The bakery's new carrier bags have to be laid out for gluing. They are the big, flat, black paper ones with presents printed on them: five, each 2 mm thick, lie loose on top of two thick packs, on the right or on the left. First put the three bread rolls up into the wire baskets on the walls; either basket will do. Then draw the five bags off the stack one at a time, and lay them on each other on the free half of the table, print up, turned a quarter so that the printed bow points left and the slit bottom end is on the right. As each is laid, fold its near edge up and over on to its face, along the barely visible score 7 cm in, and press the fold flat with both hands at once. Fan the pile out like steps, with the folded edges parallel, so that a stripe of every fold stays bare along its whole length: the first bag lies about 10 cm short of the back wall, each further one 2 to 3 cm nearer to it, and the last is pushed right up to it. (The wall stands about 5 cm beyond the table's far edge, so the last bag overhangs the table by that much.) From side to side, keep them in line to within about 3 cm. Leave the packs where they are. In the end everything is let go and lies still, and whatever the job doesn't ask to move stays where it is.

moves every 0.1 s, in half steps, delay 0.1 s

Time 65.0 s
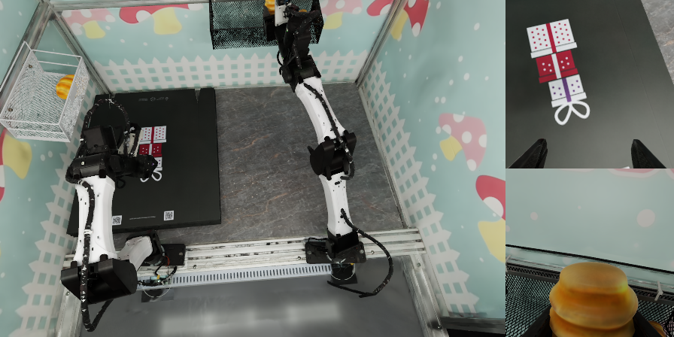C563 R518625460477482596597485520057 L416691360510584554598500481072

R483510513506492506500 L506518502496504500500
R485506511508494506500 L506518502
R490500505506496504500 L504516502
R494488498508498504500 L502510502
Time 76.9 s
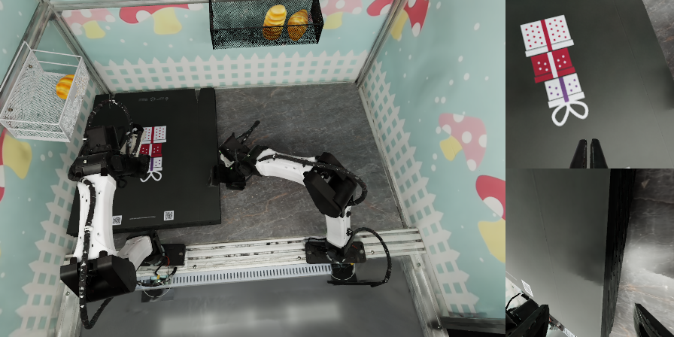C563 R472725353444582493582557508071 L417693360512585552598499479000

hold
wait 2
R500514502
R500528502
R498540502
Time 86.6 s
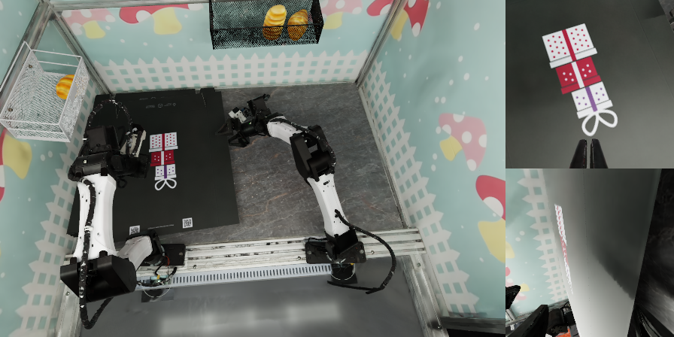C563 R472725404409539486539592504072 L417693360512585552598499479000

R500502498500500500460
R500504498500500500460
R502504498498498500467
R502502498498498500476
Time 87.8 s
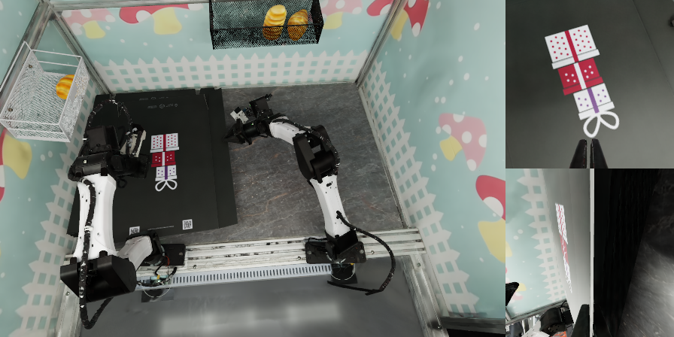C563 R475723401410542488542591506001 L417693360512585552598499479000

R603484484494528466499
R604484478492528465499
R594480472494526468499
R596476466492528469499
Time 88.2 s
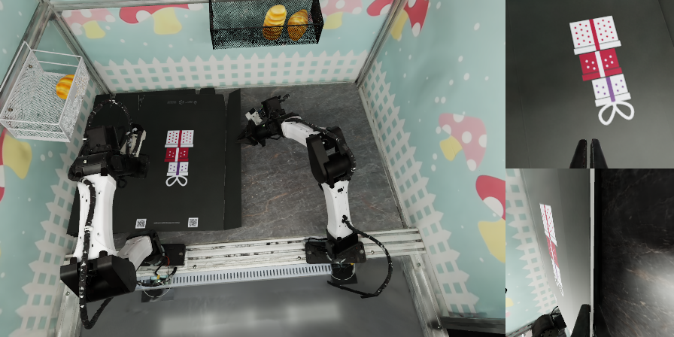C563 R489722399417556499556583500001 L417693360512585552598499479000

R599476460490528471499
R593476460490528475499
R593476458490528475499
R593476456490530475499
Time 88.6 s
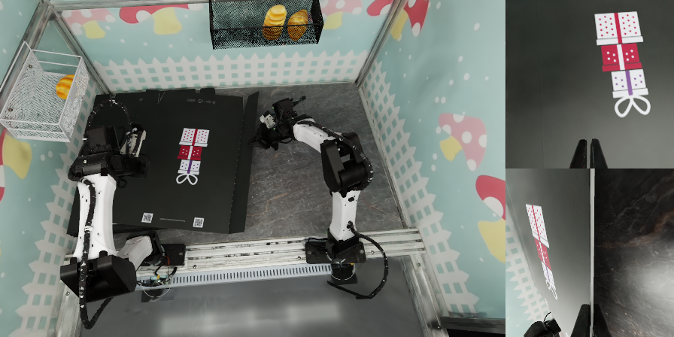C563 R501720394426566507566575493001 L417693360512585552598499479000

R585480455489528477499
R587480451487530479499
R589482448487530479499
R585486447487530481499
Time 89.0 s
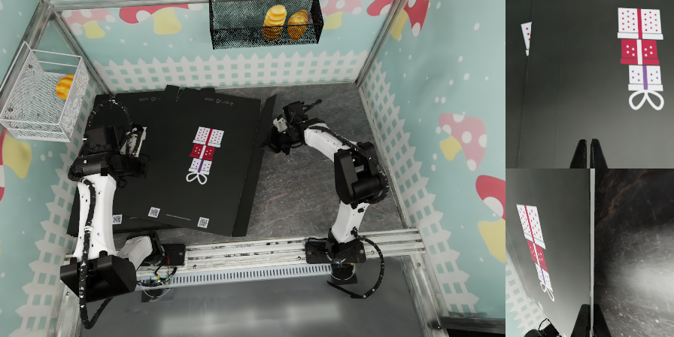C563 R512718389435574514572567483001 L417693360512585552598499479000

R588484445487532481499
R588484443485534479499
R584486445485532481499
R586488445483534479499 L522502499502504500500
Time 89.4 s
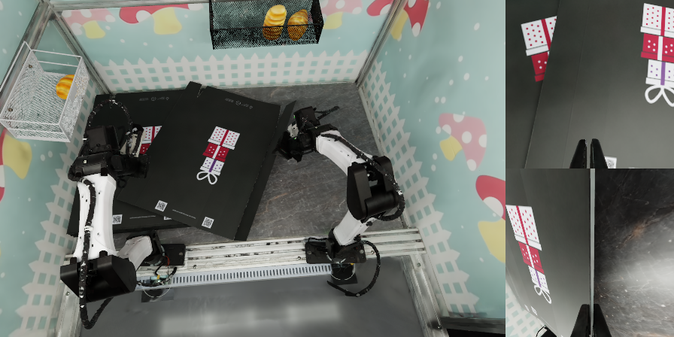C563 R524716382444581520575559471002 L417693360512585552598499479000

R590492442483538479499 L546504497504508498500
R580496445483534481499 L548504497504508498500
R573496449483534481499 L554508495504506498500
R569496454483532481499 L560512498504504498500
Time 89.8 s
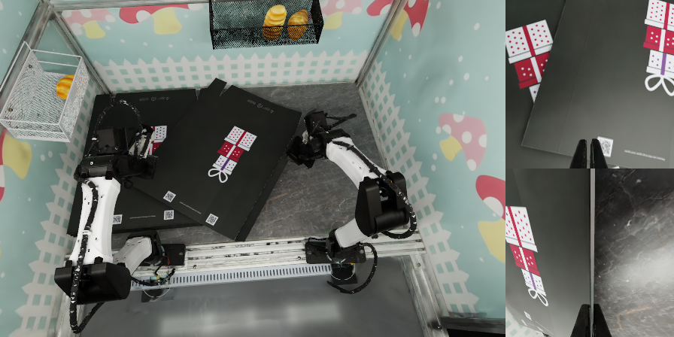C563 R534715376455587523575550457002 L424693360517584552596499471000

R569498452483534481499 L574516499504506498500
R569498452483536481499 L574514499506504498500
R567496454483536481499 L572512503508502499500
R565496456483536483499 L572510507508500499500
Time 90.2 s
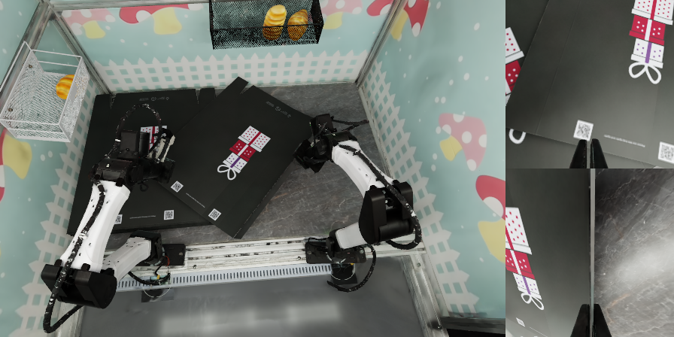C563 R542714371466591522572541444002 L439695358523583550592498461000

R563498458481536483499 L572508509508500497500
R561498460481536483499 L573510511508500497500
R557498461481536483499 L573514513508500497500
R554496467483536483499 L575514511510500497500
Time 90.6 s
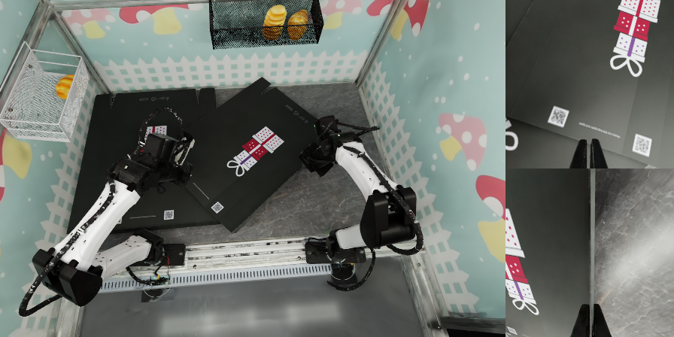C563 R549715367476595518565530430002 L453695357529582550588497453000

R554492471485536483499 L577510513510500497500
R554490475485536483499 L577508515510502497500
R551490481485536483499 L579508515510502497500
R549494485483536483499 L581504517512502495500
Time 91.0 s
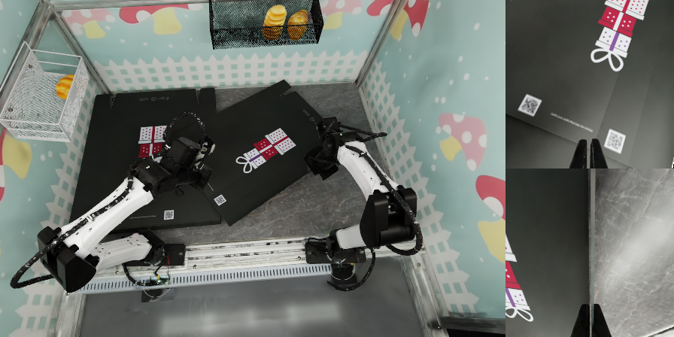C563 R555716363484598513556520419002 L467698355534581548584498446000

R547500485481536483499 L585496517514504493500
R545508487479538483499 L587490520515504491500
R543508487479538483499 L591484520517504489500
R541508491479538485499 L595478522517506489500
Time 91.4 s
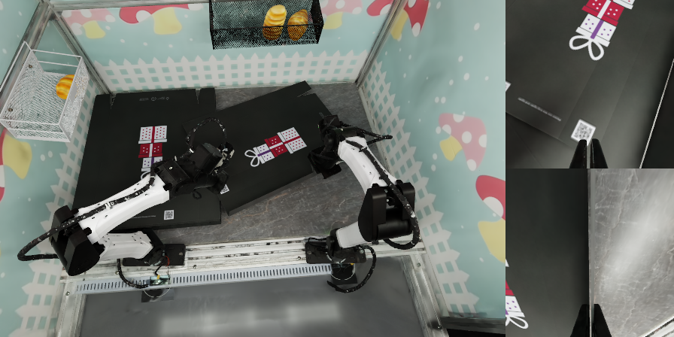C563 R559717363491599506544510411002 L480703354537581546579499439000

R540510495477536485499 L595480522517506487500
R540512497477536485499 L597482522517506487500
R538514496475536484499 L595486520517506487500
R536516498477534485499 L587494524517506487500
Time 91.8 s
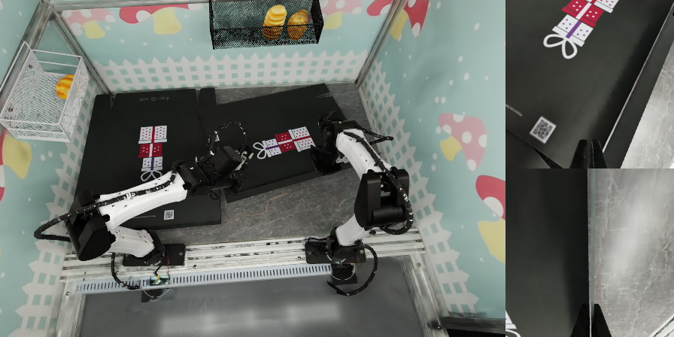C563 R561720365494600498530499405002 L495704354542579545574499433000

R534516498477532485499 L572500527517504485500
R532516498479528485499 L558502530517502485500
R527510492481522487499 L542496527515500487500
R523508485483518489499 L527504524515498489500
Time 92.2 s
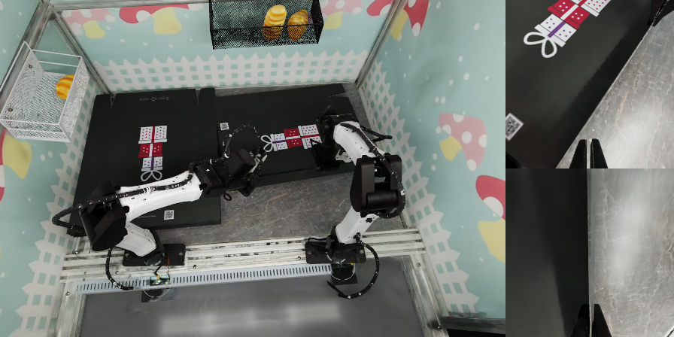C563 R564723369498600491518491402002 L505707355547575546571498430000

R517506483484514493499 L513512523512498493500
R511502483484512497499 L505520520510498495500
R509502483484510497499 L501524518510498497500
R509502483486510497499 L499522518508498497500
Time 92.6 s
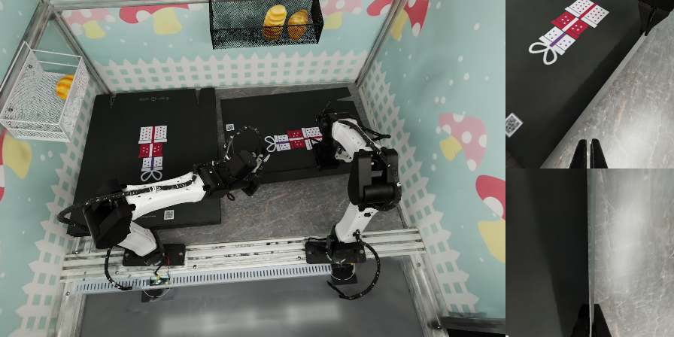C563 R565725370501599488514488402002 L508708357551572548570498429000

R507502480486510499499 L501520518508498497500
R507504482486510499499 L501520518508498497500
R507506482486510499499 L499520518508496497500
R507506482486508499499 L497514516508496499500
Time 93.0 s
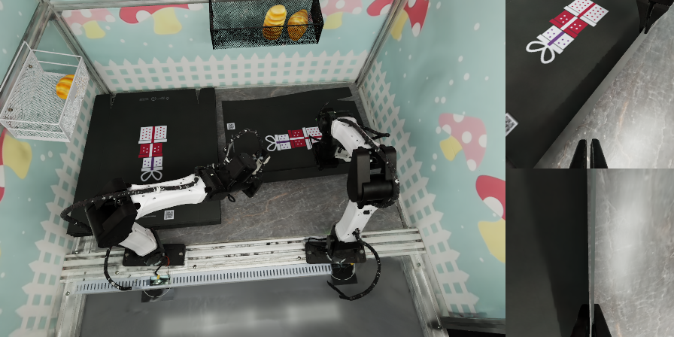C563 R565726371502599486513486402002 L508711357552570549570498428000

R507506480488508499499 L495508516506496498500
R507506480488508499499 L495502516506496498500
R507506480490508499499 L493504516506496498500
R507506480490508499499 L493506516506496500500
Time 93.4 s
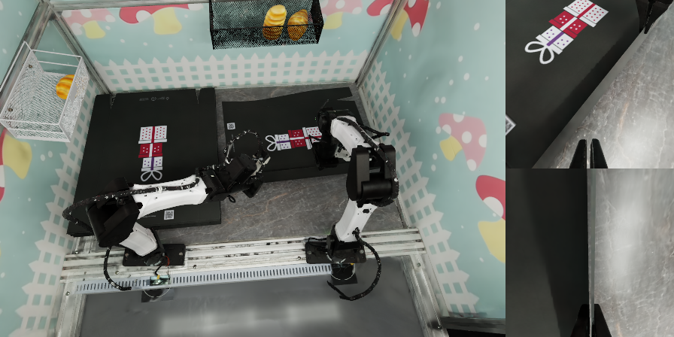C563 R565726371502599485513485402002 L509712357553569549570498428000

R507504480490508499499 L491506513506496500500
R507504480490508499499 L493504512
R507504482490506499499 L495502510
R505504482492504499499 L498500506
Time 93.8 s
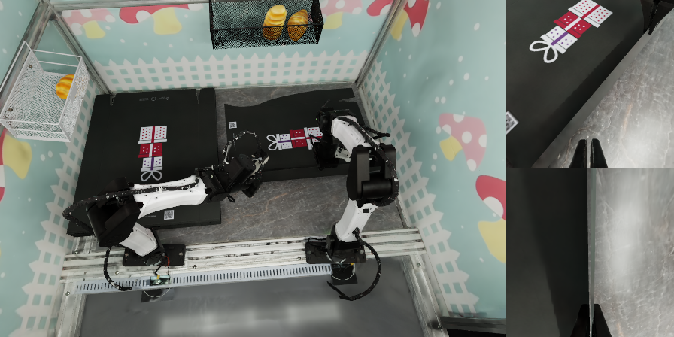C563 R566726371501599484510484402002 L508712358552568551570499429000

R503504484492502499499
R501504486494500500499
R501504486494498500499
R501504488
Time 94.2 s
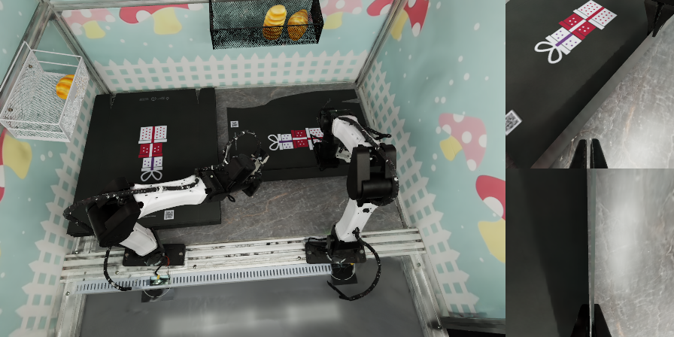C563 R566726370501599483509483402002 L508712359552568552571500430000

R501504488
R501504488
R501504488
R501504488
R501504488
R501504488
R501504488
R501504488
R499504482
R495504478494500498499
R496504476
R496504476
R495504478
R495504480
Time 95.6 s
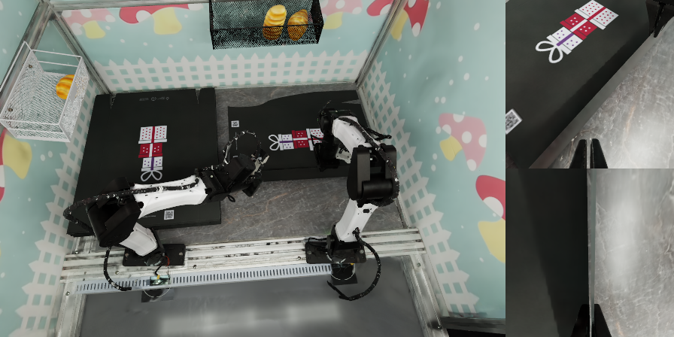C563 R566726370501599483507483402002 L508712359552568552571500430000

R495504480
R495504480
R495504482
R495504482
R495504482
R495504482
R495504482
R495504482
R495504482
R495504482
R493504478496496500499
R492504475496494500499
R492504475496494500499
R493504480494494500499
R493504482494494500499
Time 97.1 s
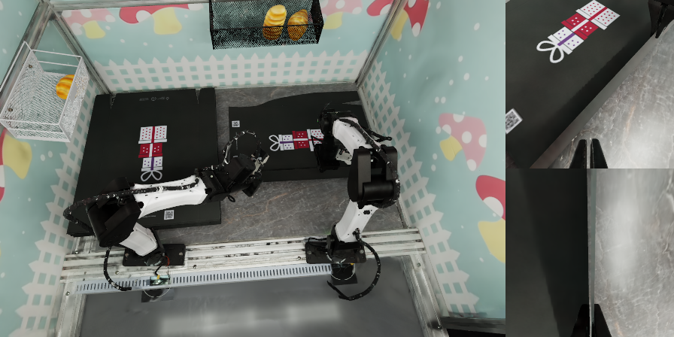C563 R566726369500599483506483402002 L508712359552568552571500430000

R493504482494494500499
R493504482494494500499
R493504482494494500499
R493504482494494500499
R493504482494494498499
R493504482494494498499
R493504482494494500499
R493504482494494500499
R493504482494494500499
R493504482494494500499
R495504512506494500540 L500508502496500504500
R495506544516494501540 L500516504492500507500
R496502560522494501540 L500516506492500507500
R491490578532492500516 L503512516492500507500
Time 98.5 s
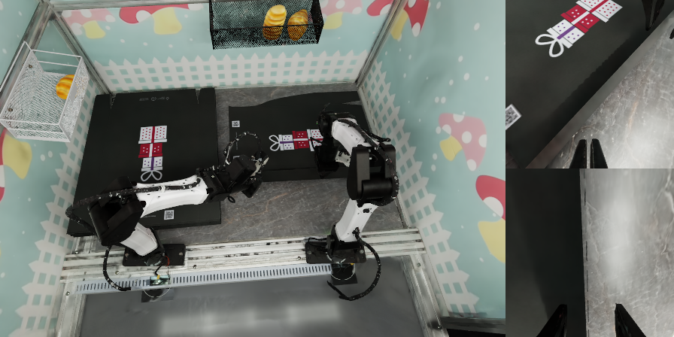C563 R566728368500598480506480402043 L507716359549571550571501430000

R491478584536492500509 L506504526492500505500
R490480588538492500500 L510504535490500507500
R490488588538492500500 L508510537487502511500
R491500582536494500500 L506520534485502513500
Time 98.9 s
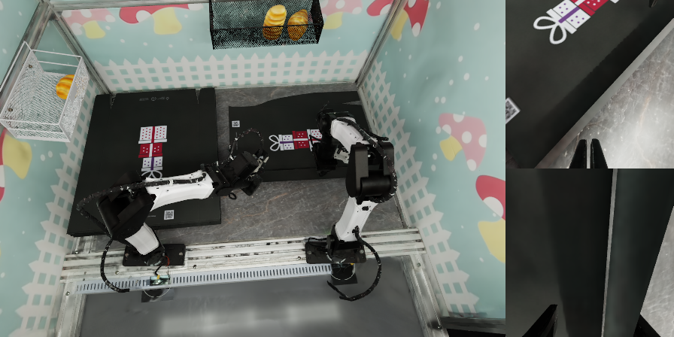C563 R565730374499599487506487401055 L506721362544577546572501431000

R491504580536494500500 L504526532483504515500
R491512572532492500500 L502538532483504515500
R492518562528492500500 L502546530485504513500
R493508554524492500500 L503530520492504507500
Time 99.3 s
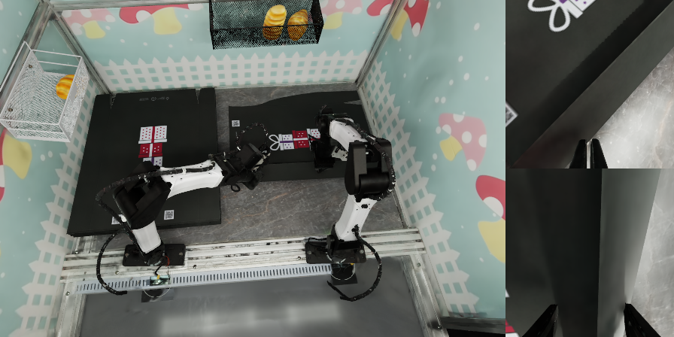C563 R565734379499600493506494400055 L506728367537584539573500431000

R493506548524492500500 L503526514494504504500
R493502546524492500500 L509518513
R493502542524492500500 L511520517500504500500
R493498542522492499500 L513516517
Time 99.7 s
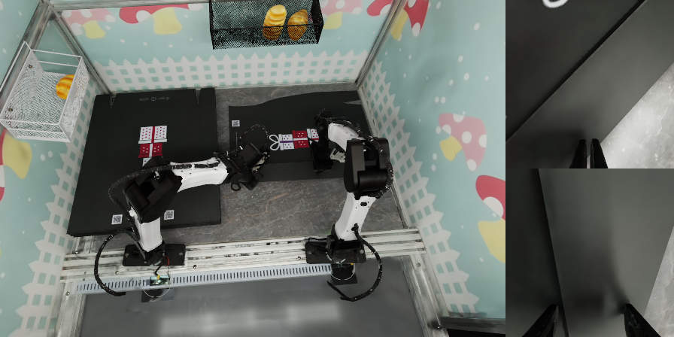C563 R565738380499600495506495400055 L505735368532588534572500431000

R493498540522492499500 L513510517
R494502538520492499500 L515504517504502494500
R494506536520492499500 L513504515504502494500
R494510536518492499500 L511510513504502494500
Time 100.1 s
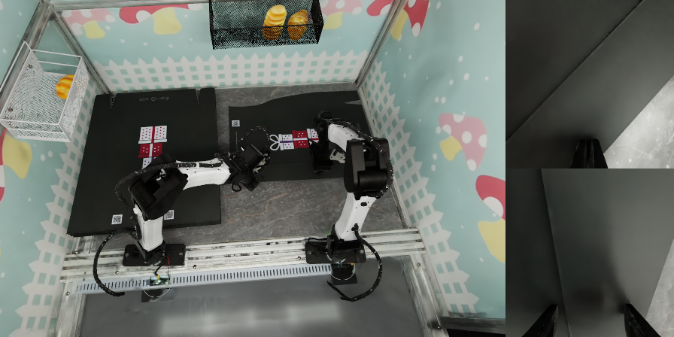C563 R565739380499600496506496400055 L505738368532589534572501430000

R494514536518492499500 L507514510
R494518536518492499500 L503518508
R494520534518492499500 L500522504
R494520534518492499500 L498522502
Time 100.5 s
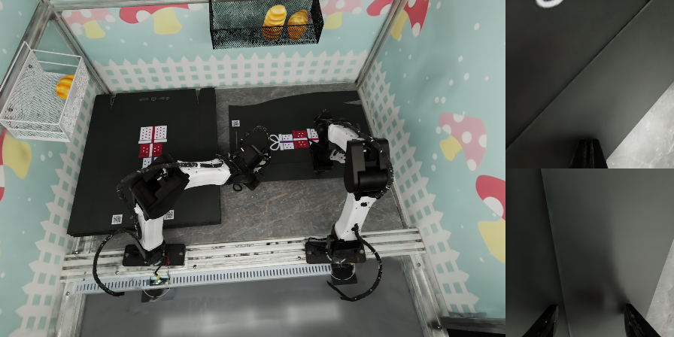C563 R565739380499600497506497400055 L507739370535587536572500430000

R494520536518492499500 L496522500
R494520536516492499500 L494522500
R494520534516492499500 L492522497496500504500
R494520534516492499500 L490522497496500506500
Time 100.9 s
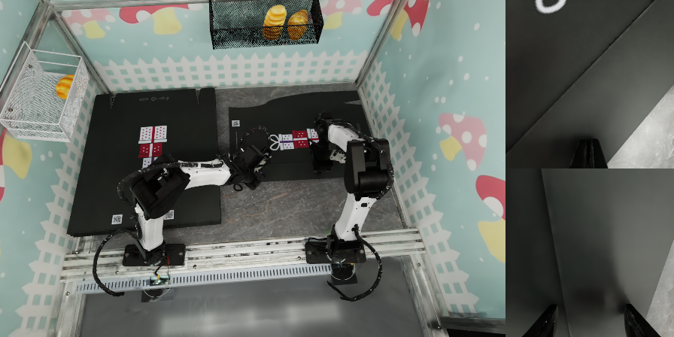C563 R565739380499600497506497400055 L507739370536586537572500430000

R494520534516492499500 L490522495496500506500
R494520534516492499500 L490522495496500506500
R494520534516492499500 L490522495496500506500
R494520534516492499500 L488522493494500506500
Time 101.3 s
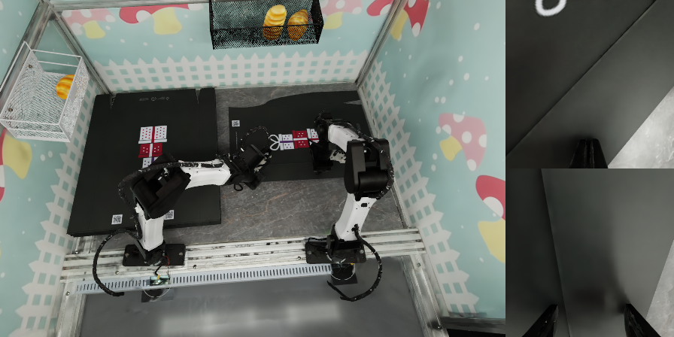C563 R565739380499600497506497400055 L508739371537585537571500430000

R494520534516492499500 L488520493494500506500
R494520534516492499500 L486522493494500508500
R494520534516492499500 L486522493496500508500
R494520534516492499500 L486522493496500508500
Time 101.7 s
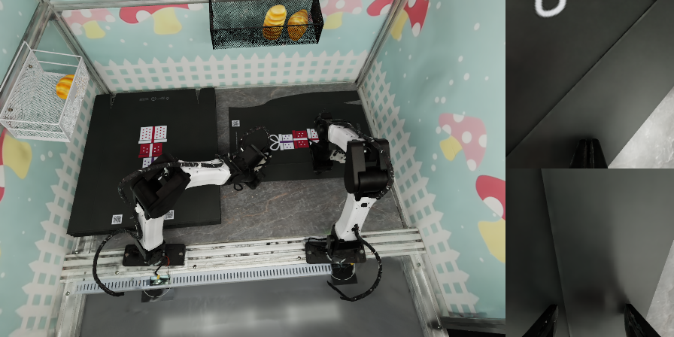C563 R565739380499600497506497400055 L508739371537585537571499430000

R497498518508496499500 L486522493496500508500
R500476500500500500500 L486522493496500508500
R500448500 L486520493496500508500
R500422504 L486522493494498508500
R493398516508494501500 L492498496496498504500
R487382519514490501500 L498476500500498500500
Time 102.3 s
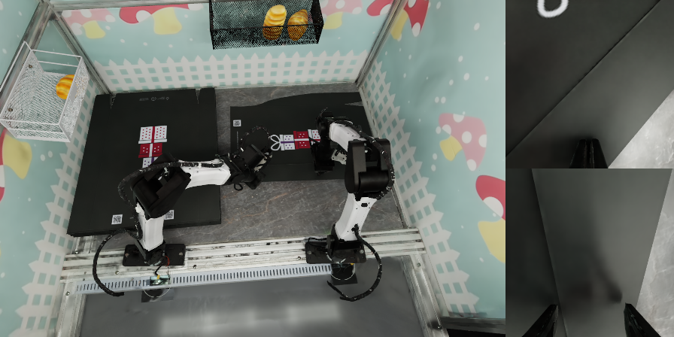C563 R566736377498600491503491400056 L508739371537585537571500429000

R459392511522476505500 L498452500
R434404504527464510500 L498428500
R432424504527462512500 L498422500
R420442501527456514500 L502400504
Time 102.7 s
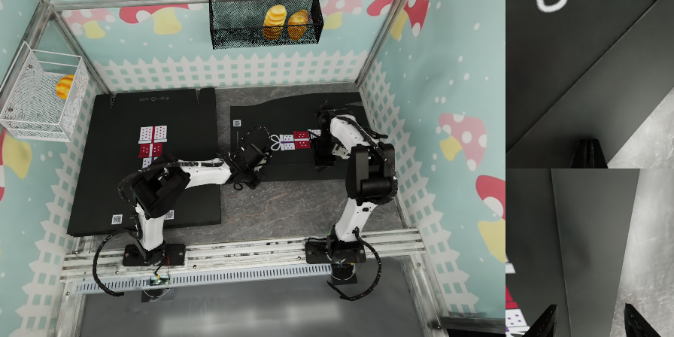C563 R561725376497600493509493401056 L507739370535587535571500429000

R416456499527454516500 L509376511507500490500
R430460504527458514500 L517374517511500487500
R425456511533458516500 L505362514513496485500
R425452517535458516500 L488362507511494487500
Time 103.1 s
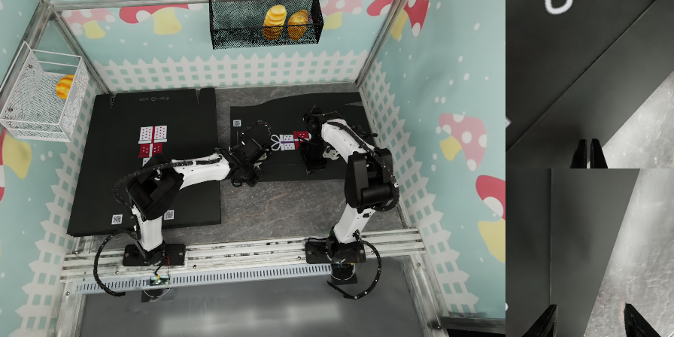C563 R551724371492599493526495403056 L506732370532589533571500430000

R423454517535458518500 L478360505511494489500
R415452517537456518500 L459370507511488489500
R415454515537456520500 L442388504513486489500
R415452515537456520500 L426406497511484489500
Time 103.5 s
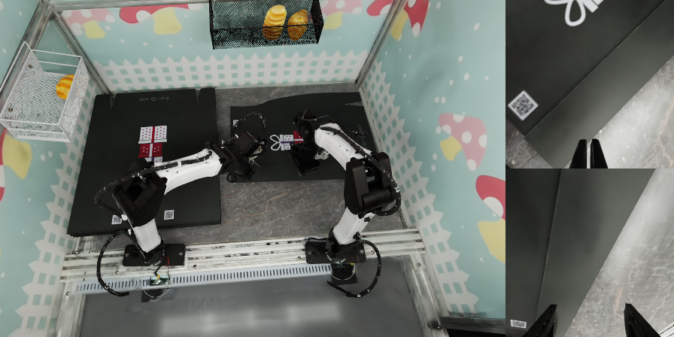C563 R542723369488599496540501408056 L501721370532588534573500432000

R413452517537456522500 L414424491509482491500
R411450516537456524500 L413434488508482493500
R411450514537456524500 L416436491508482493500
R409448512537454524500 L416436491508482493500
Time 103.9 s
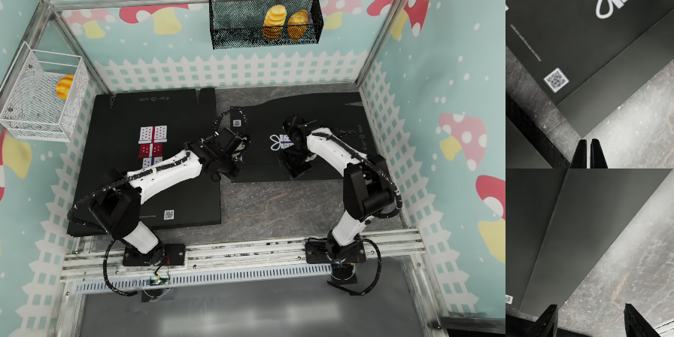C563 R533723366482598497554507416056 L487715368530588537579500438000

R407448512538454526500 L416436493510482493500
R407446512538454526500 L417440489510484493500
R407446510536456528500 L415442487510484495500
R403442512536456528500 L415444487510486495500
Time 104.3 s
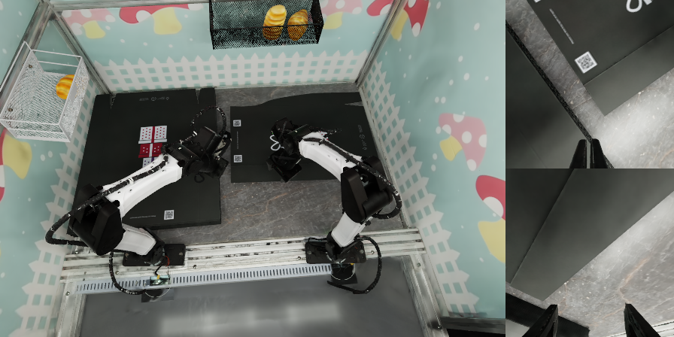C563 R523723363476597498567515427056 L473710367526587541585499447000

R403442510536456528500 L417444487510486495500
R401442510536454530500 L417446485508488495500
R397442512538454530500 L417448483508488497500
R397442514536454532500 L419452483508490497500
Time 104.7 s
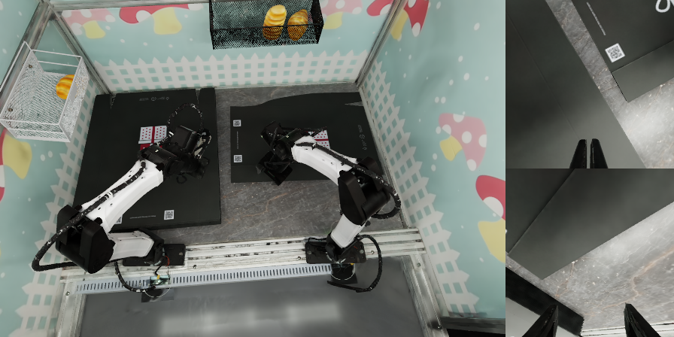C563 R514722359471596497577522440056 L458706366522587545590500457000

R393442513536454532500 L419454479508490497500
R391442513536454532500 L419456479508490497500
R389442515536454532500 L421454479508492497500
R387440513536454534500 L423454479508492497500
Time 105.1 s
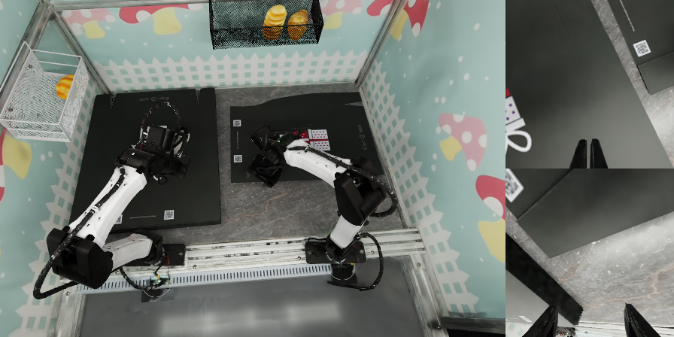C563 R504721356465594496584530455056 L443702365517587547594500466000

R387440513534454534500 L425454477508494497500
R387438509534454536500 L429452479508494497500
R385438507534452536500 L429448481510496497500
R385438505534452536500 L429442485514496499500
